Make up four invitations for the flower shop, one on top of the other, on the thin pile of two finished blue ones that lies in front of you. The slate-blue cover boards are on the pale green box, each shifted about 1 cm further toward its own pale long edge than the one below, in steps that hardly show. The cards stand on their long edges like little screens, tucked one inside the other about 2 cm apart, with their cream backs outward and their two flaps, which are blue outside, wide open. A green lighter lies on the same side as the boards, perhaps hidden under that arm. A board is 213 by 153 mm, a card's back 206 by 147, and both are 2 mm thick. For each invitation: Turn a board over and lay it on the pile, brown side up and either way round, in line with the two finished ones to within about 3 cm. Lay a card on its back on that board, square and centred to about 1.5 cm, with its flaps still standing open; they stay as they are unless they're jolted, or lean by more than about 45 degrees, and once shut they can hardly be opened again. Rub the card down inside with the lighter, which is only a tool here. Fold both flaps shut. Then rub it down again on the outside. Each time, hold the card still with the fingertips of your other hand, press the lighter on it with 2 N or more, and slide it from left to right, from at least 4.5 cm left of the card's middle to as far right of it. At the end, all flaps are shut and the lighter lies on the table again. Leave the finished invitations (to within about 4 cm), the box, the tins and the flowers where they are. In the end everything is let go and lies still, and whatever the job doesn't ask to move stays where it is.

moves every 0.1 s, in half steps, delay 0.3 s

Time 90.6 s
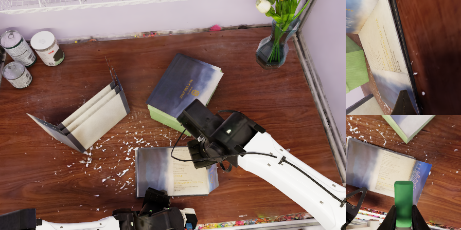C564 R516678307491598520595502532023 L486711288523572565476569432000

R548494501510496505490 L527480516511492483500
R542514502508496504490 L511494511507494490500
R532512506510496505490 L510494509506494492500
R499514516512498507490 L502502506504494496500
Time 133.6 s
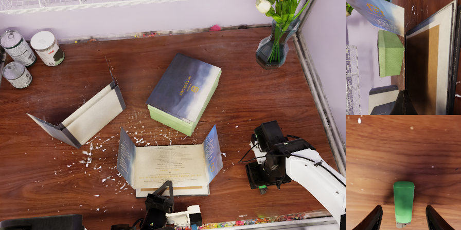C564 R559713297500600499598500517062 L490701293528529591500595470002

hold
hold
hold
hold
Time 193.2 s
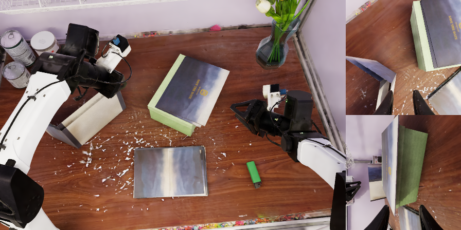C564 R537689344426542552542590486043 L455668355531587539580499440031

R490476529513506519500 L463472452498514506500
R490484529511506519500 L461472450498514506500
R491488523509506517500 L465470456500512504500
R493488522507506514500 L472468460502510504500
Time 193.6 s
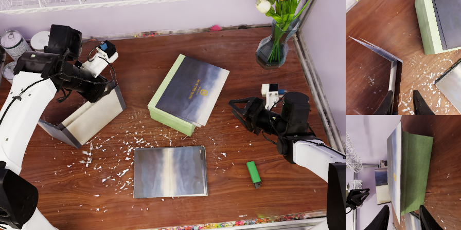C564 R536688348425535556533593486043 L445670350526591533577501437031

R495486520507506512500 L482466465502510502500
R499488520507506510500 L488466469502508502500
R499492518508506508500 L490466471504506500500
R501496516506504506500 L489466475504504500500
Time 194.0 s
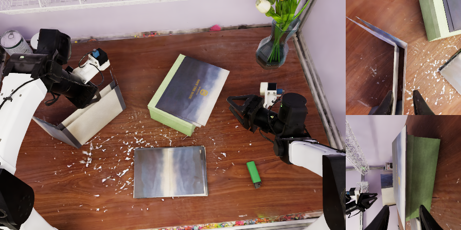C564 R534687350424529559526596487043 L438672346524593528575501433031

R499498514506504506500 L491466475504504500500
R501498514506504506500 L491464477506504500500
R499498514506504506500 L491464477506504502500
R501498512506504504500 L495464480506502500500
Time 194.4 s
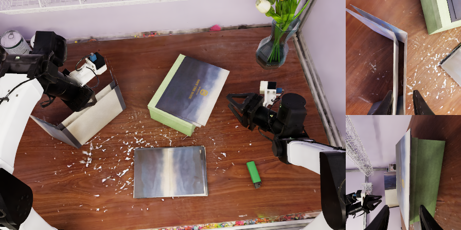C564 R534687351424525560522597488043 L435673344523594524573500432031

R501498510504504502500 L499460482508502500500
R501498510 L503460484508502498500
R502500508 L505460484508500498500
R502500508 L505460486508500496500
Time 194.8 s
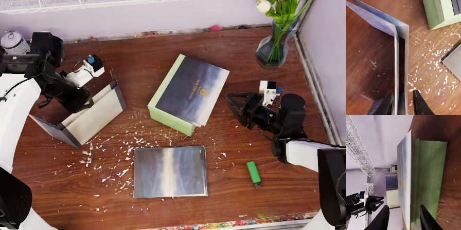C564 R533686352424523561520597488043 L433673343521595523572500431031

R502500508 L505460486508500496500
R502500506 L507464488508500496500
R500498504 L506474492
R500496502 L506490498
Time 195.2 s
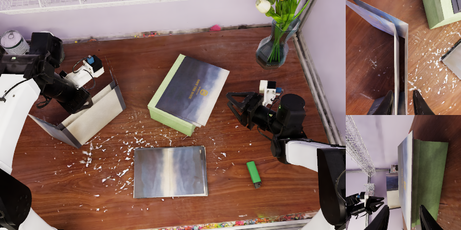C564 R533686352424522561519597489043 L432672342521595523572501430031

L506500500
L506502502
L506502504
L504502504
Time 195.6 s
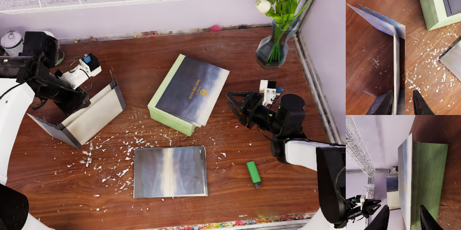C564 R533686353425522562519598489043 L432668341521594526572503430031

L502502504
L502502504
L502502504
L500502504
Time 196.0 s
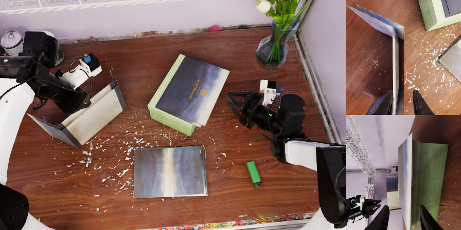C564 R533686353425522562519598489043 L433668340522594526572502430031

L500502504
L500502504
L500502504
L500502504
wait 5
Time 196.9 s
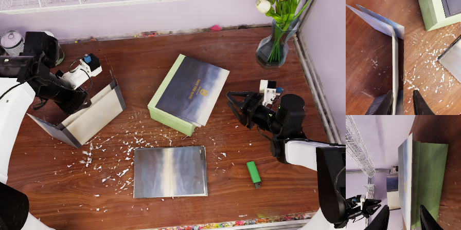C564 R533686353425522562519598489043 L433668341523594526572502430031

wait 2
R492502506504500506494 L500516500500500502488
R483506509505500510494 L500532500500500502488
R473510514509498517500 L500548500498500502493
R469508516511500521500 L500556496
R477494517513500517500 L498538498
R483482515515502515500 L498534498
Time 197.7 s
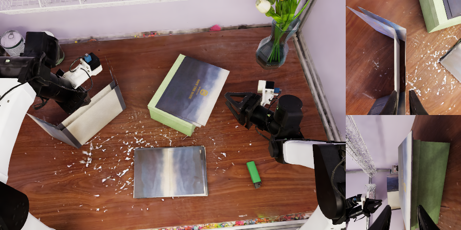C564 R532688353424520561517598489038 L433670342523594527572502431020

R491474515515502513500 L498532498
R491480514513502513500 L498534494
R494490508509502511500 L498528494
R496494504506502506500 L498524494
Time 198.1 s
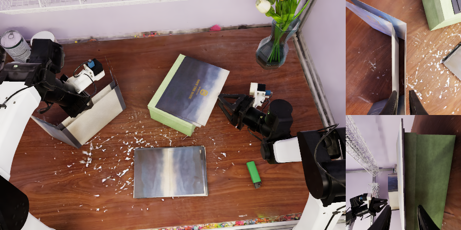C564 R527691355422513561510599491038 L433676342523594526572502431019

R500492504506502504500 L498524494
R502492504504502502500 L498526492
R504496502 L498526492
R504498502 L498520492
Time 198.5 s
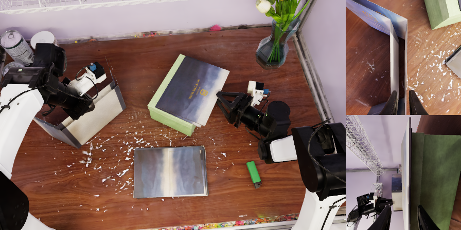C564 R526690356421508561506600494038 L433679342523594526572502431019

L498514492
L498512492
R502504500 L497512490
L497512490
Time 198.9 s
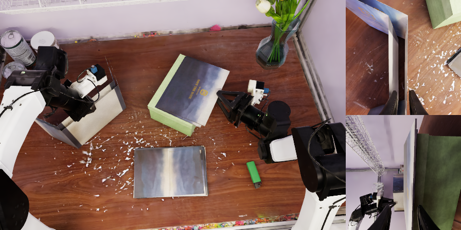C564 R526689356421507562505600496038 L433681342523594526572502431019

L497510490
L496506492
L496500494
L496498496
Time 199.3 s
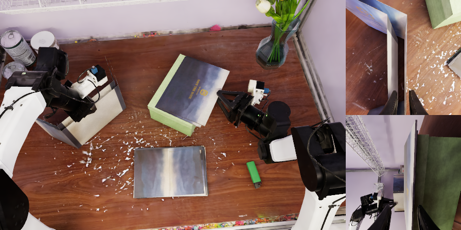C564 R526689356422506562505600496038 L434682342523594526572502430019

L496498496
L496496496
L496496496
L498496498
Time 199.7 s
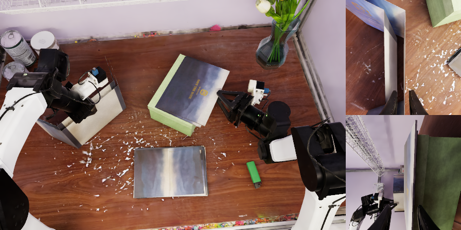C564 R526689356422506562505600496038 L434683341523594526572502430019

hold
hold
L500496500
L502496500
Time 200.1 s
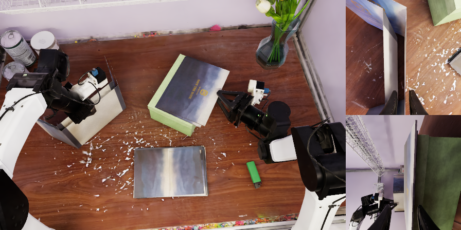C564 R526689356422506562505600496038 L433683341521594525572502431019

L502496500
L502496500
L500496502
hold
L502496502
L502496502
L502496502
L502496502
R500500500500500500462 L502496502502500498481
R500500500500500500462 L502498502502500498481
R500500500500500500484 L502498502502500498494
hold
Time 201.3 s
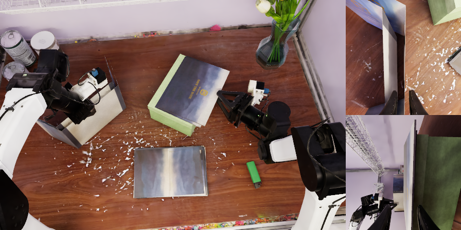C564 R526689356422507562505600496027 L433683341521594525572502431013

hold
hold
hold
hold
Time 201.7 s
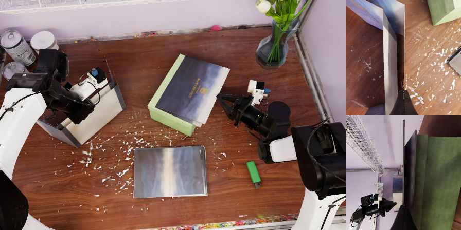C564 R526689356422507562505600496001 L433683341522594525572502431002

hold
hold
R506484494 L508484494
R511470489 L513468487
R515442477 L530444470
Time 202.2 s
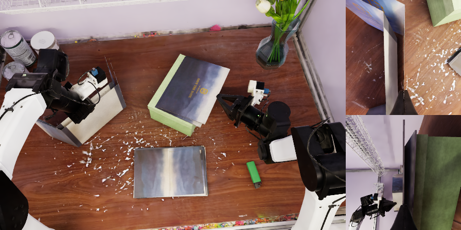C564 R526689356422507562505600496001 L433683341522594526572502431002

R520416469 L547422455
R518416475 L553434447
R509434483 L545458449
R503466486 L529486456492494504500
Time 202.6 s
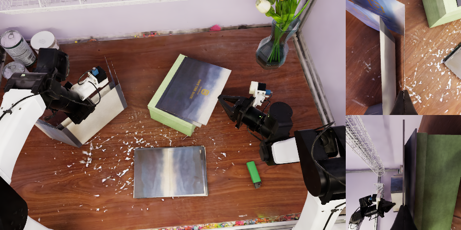C564 R528687354422508563505600494001 L436679339523594526571502430002

R501484486 L518504465490492505500
R501478488 L510514469490492507500
R501468488506496500499 L503512476492492508500
R499466490508496500499 L501508480494494506500
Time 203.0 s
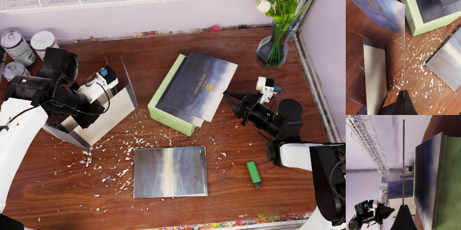C564 R530679353423507564505600494001 L445669333526592529570503428002

R498470492508496500499 L501506482496494506500
R498472492508496500499 L503506482496494506500
R498470492508496500499 L507506480496496506500
R498470492508496500499 L505506482496496506500
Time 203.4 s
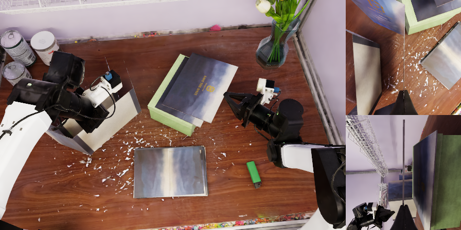C564 R530679352423509563505600492001 L447670330525593527570502429002

R498474494508496500499 L501508486496496508500
R498484496 L494508492496494508500
R498494498 L492510494496494508500
R500498500 L490510495496496508500
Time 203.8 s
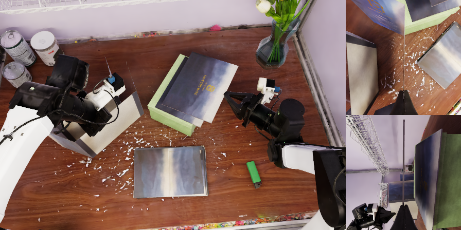C564 R530677351423508563505600494001 L449669327526593527570501429002

L490508495496496508500
L492508496496496506500
L492508496496498506500
L496506498
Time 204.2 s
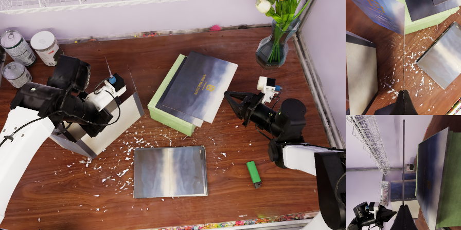C564 R530675351422507562505600495001 L450670327525593527571502430002

L498506500
L500504500
hold
L500502502
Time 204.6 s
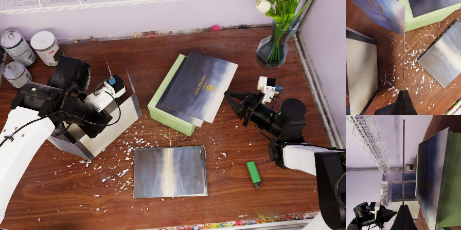C564 R530675351422507562505600496001 L449670326522594526572502430002

L502502504
L502502504
hold
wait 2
L502496502
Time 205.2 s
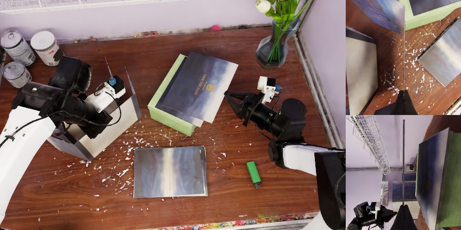C564 R530675351422507562505600496001 L449671326522594525572502430002

L502496502
L500496502
hold
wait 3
R498486496506502494499
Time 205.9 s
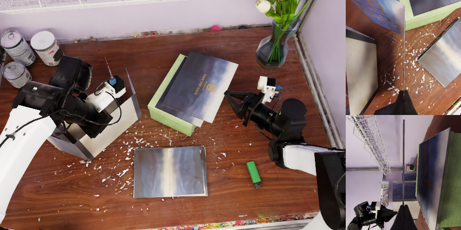C564 R530675351422506562505600496001 L449671326522594525572502430002

R497470490513502489499
R495448480523504477499
R496432472530506470499
R492438465532508462499
R488454461529510458499
R488474461525512455499
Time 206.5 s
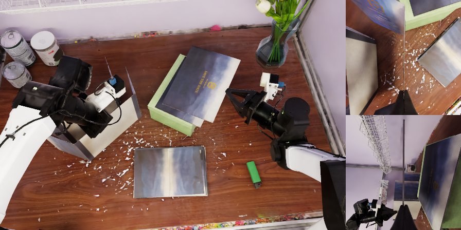C564 R530668350423504563511599506001 L449671326522594525572502430002

R490486461523512455499
R488494459521512453499
R489498457521514451499
R485504455521514451499
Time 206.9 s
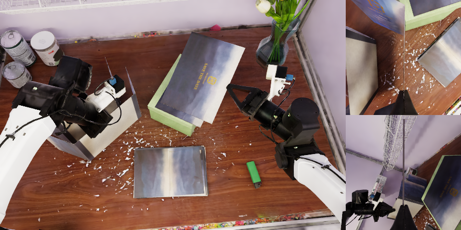C564 R528654343425503566528592528001 L449670326522594525572502430002

R487506455523514449499
R487514455523514449499
R489518455521514449499
R487524453521514447499
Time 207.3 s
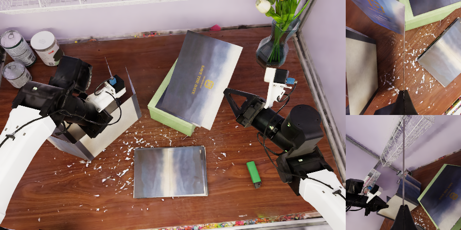C564 R524647335428505569547577543001 L449670326522594525572502430002

R487526453521514447499
R487532453521514445499
R489538455521516445499
R489542455521516443499
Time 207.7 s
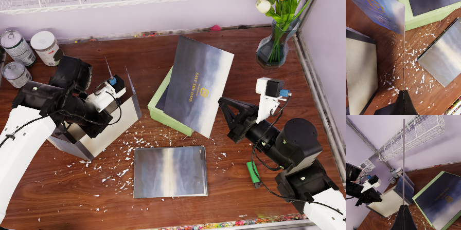C564 R520643326431508572563557553001 L449670326522594525572502430002

R489546455521516443499
R489546457521516443499
R490548459521518443499
R492552461524518441499
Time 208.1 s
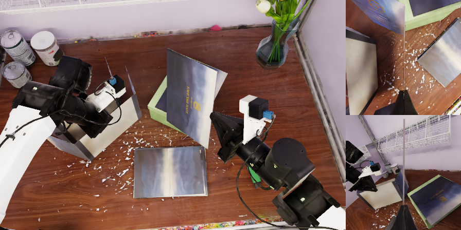C564 R515643317434511575573532560001 L449670326522594525572502430002

R494552462524518441499
R494556464524518441499
R494554466526516441499
R494560470526516441499
